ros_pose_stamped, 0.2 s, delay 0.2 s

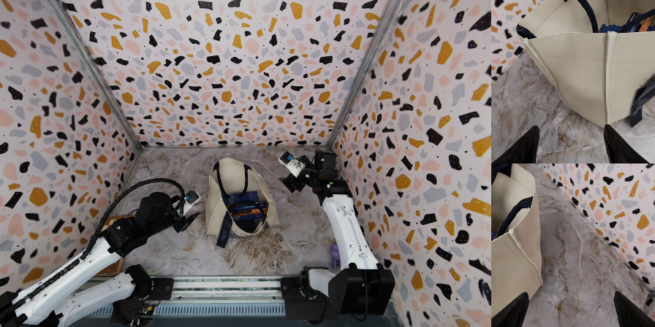R 355 -236 276, 69 44 -57, 69 -63 35, 86. L 225 123 226, 65 -48 -59, -72 -64 -27, 61. Camera -122 -67 895, 64 -1 -77, 0 -100 0
right_pose: {position: {x: 0.3547, y: -0.2358, z: 0.2763}, orientation: {x: -0.776, y: -0.427, z: -0.463, w: 0.030}}
right_gripper: {position: 0.0859}
left_pose: {position: {x: 0.2248, y: 0.1226, z: 0.2262}, orientation: {x: 0.788, y: -0.421, z: 0.445, w: 0.066}}
left_gripper: {position: 0.0606}

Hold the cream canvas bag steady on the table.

right_pose: {position: {x: 0.3362, y: -0.1921, z: 0.3047}, orientation: {x: -0.752, y: -0.537, z: -0.378, w: 0.060}}
right_gripper: {position: 0.0826}
left_pose: {position: {x: 0.1889, y: 0.0747, z: 0.2564}, orientation: {x: 0.746, y: -0.530, z: 0.398, w: 0.064}}
left_gripper: {position: 0.0483}
